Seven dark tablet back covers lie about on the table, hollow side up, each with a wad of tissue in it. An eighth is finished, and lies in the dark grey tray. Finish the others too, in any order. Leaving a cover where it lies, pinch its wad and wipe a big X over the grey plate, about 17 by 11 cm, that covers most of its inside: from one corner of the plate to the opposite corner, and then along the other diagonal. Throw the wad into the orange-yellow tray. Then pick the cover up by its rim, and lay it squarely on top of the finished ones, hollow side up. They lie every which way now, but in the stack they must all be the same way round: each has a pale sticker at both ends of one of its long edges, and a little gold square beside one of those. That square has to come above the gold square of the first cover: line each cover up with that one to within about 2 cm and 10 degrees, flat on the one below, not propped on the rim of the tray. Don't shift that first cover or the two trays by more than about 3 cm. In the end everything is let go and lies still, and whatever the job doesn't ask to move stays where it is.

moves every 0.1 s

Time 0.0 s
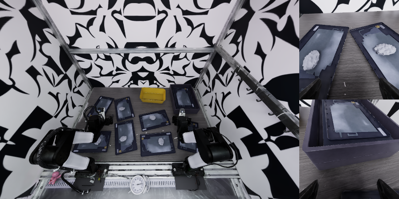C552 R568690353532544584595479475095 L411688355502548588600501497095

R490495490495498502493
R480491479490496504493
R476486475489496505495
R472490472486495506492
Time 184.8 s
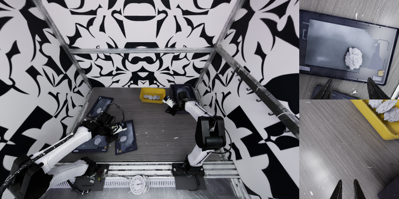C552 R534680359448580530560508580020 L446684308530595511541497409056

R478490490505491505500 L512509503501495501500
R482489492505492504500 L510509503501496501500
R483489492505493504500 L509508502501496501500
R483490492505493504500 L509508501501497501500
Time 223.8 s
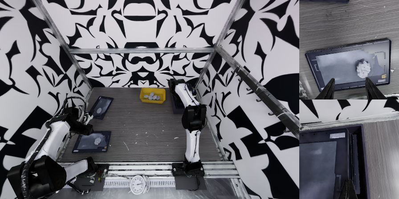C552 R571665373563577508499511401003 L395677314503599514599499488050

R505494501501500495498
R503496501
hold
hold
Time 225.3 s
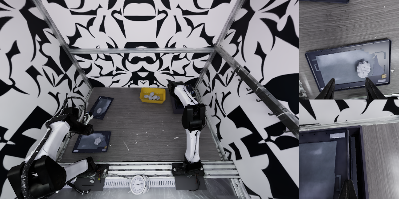C552 R573671372566575506500508400003 L395677314503599514599499488050

R502509502504499502498
R502504502505499502498
R503502500504499502498
R503501498503498501498
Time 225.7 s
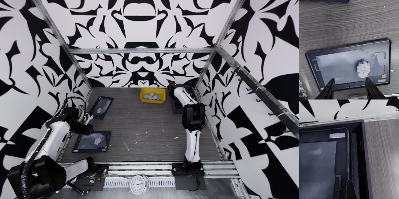C552 R573675373566575508500510400003 L395677314503599514599499488050

R503499497502498501498
R503500497
R503500497
R503500496
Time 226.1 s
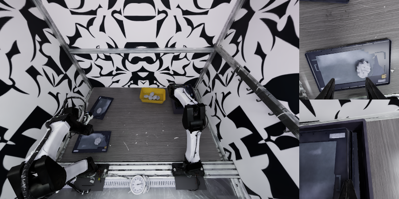C552 R573676373566575509501511401003 L395677314503599514599499488050

R503499495
R503499495
R504499495
R503499495
R503499496
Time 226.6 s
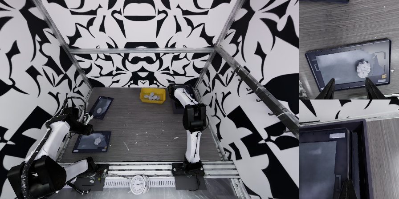C552 R573676373566574510502512401003 L395677314503599514599499488050

R503499497
R503499497
R502499497
R502500497
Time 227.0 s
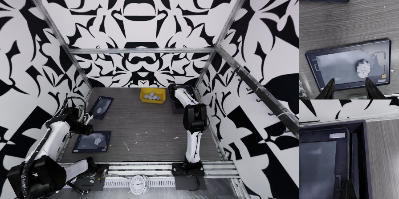C552 R574676373566575511503512401003 L395677314503599514599499488050

R500500498
hold
hold
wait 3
R499500499500500501514
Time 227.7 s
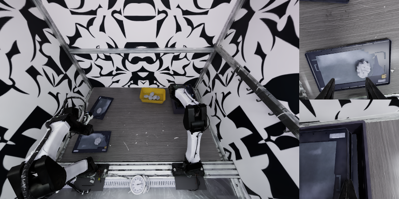C552 R574676372566575510502511401003 L395677314503599514599499488050

R499500499500500501514
R499500499500500501512
R497500501
R497499501
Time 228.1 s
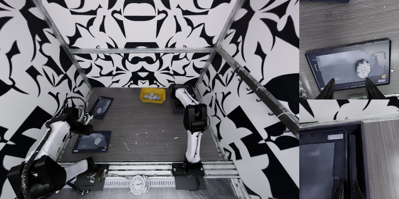C552 R575676372566575509501511401016 L395677314503599514599499488050

R497499502
R490486500
R482474498
R478461498
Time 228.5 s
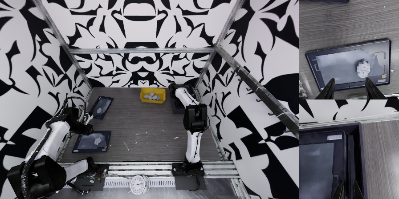C552 R573672371565575509501511401016 L395677314503599514599499488050

R472456498501497501500
R471459495499495501500
R477471492496495500500
R477488493494490501500
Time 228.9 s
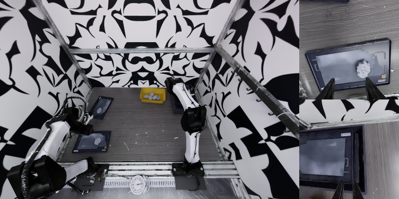C552 R566659372564576514505515401016 L395677314503599514599499488050

R475502495493484502500
R472512498492478504500
R468511502493475505500
R466508508496473506505
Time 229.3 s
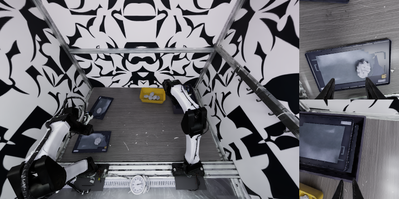C552 R558661368558579518522505403017 L395677314503599514599499488050

R465508511496472506505
R466510511496473505500 L507508492500499500507
R469509512497476504500 L513514486500499500507
R473508511498479503500 L517518482
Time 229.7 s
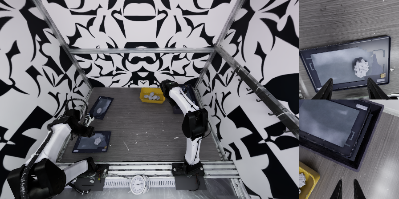C552 R551663368550583524542501409020 L397679311503599513599499488057

R480504509499485503500 L511512490
R482502509500487503500 L507510495
R484501508501489502500 L506509497501497501500
R484502507501489502500 L507510495
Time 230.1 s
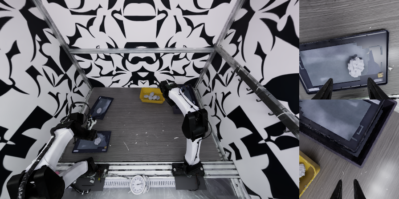C552 R547665368545585528553499415020 L401684307503599513599499488057

R484502507500490502500 L507509495
R485501508501491502500 L505507496
R486501508501492502500 L504507497
R486501508501492502500 L504506497
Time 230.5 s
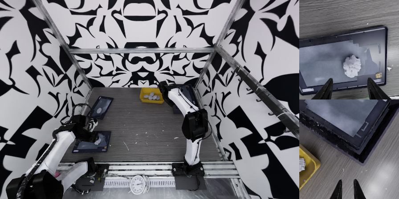C552 R546665368543586529558499418020 L403685305503599513599499489057

R487501507501493501500 L504507497
R488501507501493501500 L504506497
R489501507502494501500 L502504499
R490501507502496501500 L500503500
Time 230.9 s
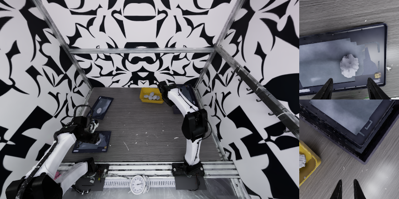C552 R544666368541586529561498421020 L404687304502599513599499489057

R491500507502497501500 L500502501
R492499507503497501500 L500502501
R492499507503497501500
R492499507503497501500
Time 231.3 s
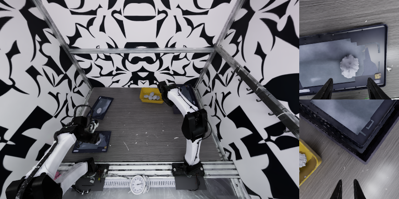C552 R543666369540586530562498422020 L404687304502599514599499489057

R493500506502498501500
R496500504
R498500503
R499501502
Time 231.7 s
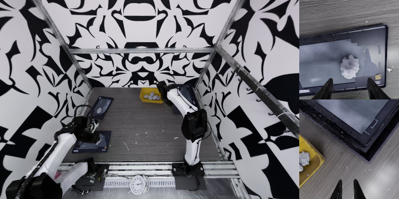C552 R542666370539586532564500423020 L404687304502599514599500490057

hold
hold
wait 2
L500509500
L500516500500502499500
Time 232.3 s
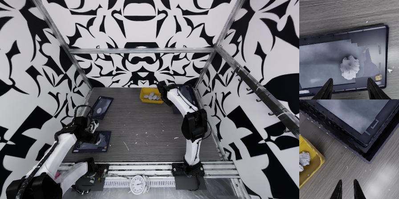C552 R542665370539586532564500423020 L404688304502599514599500490057

L499520500
L499518502500503500500
L499514505502504500500
L499511505502503500500
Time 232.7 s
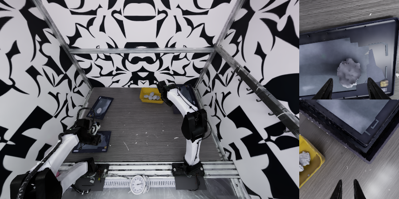C552 R542665370539586532564500423020 L405695303502599513599500488057

L499509505502503499500
L499509504501503499500
L500509503501503499500
L500509503501503499500
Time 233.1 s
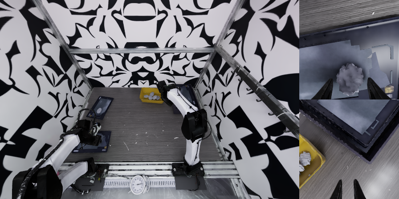C552 R542665370539586533564500423020 L404697303502599513599500486057

L501506503
L501503503
L501501502
hold
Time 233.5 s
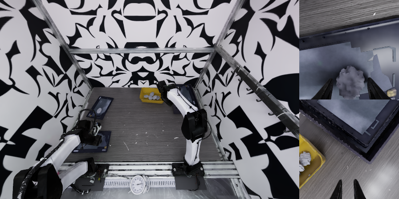C552 R542665370539586533564500423020 L404698304501599514599501486057

hold
hold
hold
hold
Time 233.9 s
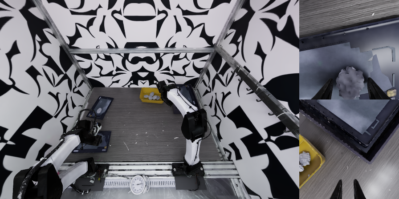C552 R542666370539586532564500423020 L404699304502599514599500484057

hold
hold
hold
L500500500500500500460
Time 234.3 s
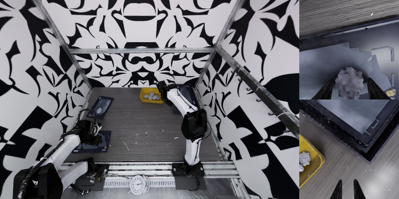C552 R542666370539586532564500423020 L405699304503599514599499484048

L499500500500500500460
L499500500500500500460
L500500499499500500470
L500500499499500500470
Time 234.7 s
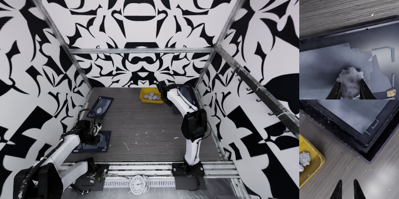C552 R542666370539586532564500423020 L404699304503599514599499484030

L500500499499500500470
L509486510499492500490
L518473521499484500490
L524480531500477501490
L523494534501471501490
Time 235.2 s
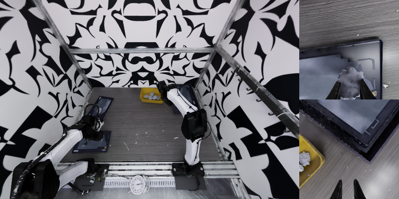C552 R542666370539586532564500423020 L411694311503599513600498492030

L512504521500474502490
L502504514502473502490
L496498514505471503490
L495499512505470503490
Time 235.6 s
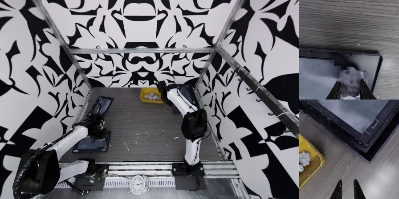C552 R542666370539586532564500423020 L414697313500599510599498516030

L496502509504470503490
L496503508503477503490
L496504507503485503490
L491505505503491503490
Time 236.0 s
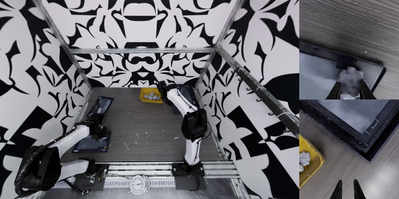C552 R542666370539586532564500423020 L413699314497599511594499535030

L487506505502495503490
L475506496502496503490
L464505488502497503490
L452505480502498506490
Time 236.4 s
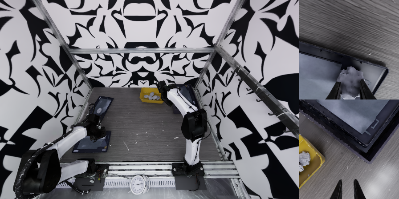C552 R542666370539586532564500423020 L411699315503599514592492537030

L447506471499499509490
L456506469496502508490
L460507466494504507490
L461506464493505506490
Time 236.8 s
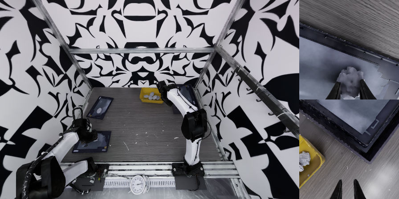C552 R542666370539586532564500423020 L395698309499598520591493542030

L464506464493505505490
L465506462492505504490
L466506462492506503490
L469506464493506503490
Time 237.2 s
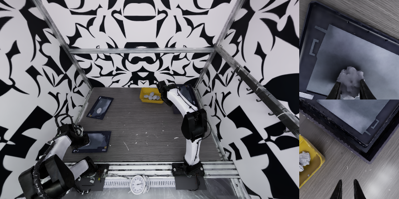C552 R542666370539586532564500423020 L385699302497598520590494543030

L470506465493506503490
L470506467493507502490
L479494474493506502490
L486482480492505504490
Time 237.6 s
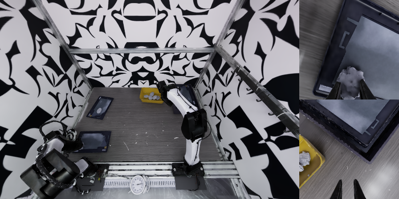C552 R542666370539586532564500423020 L376698295498598519591494541030

L493480500492505504490
L494480522495503503490
L493483537497501503490
L494490527498498502490
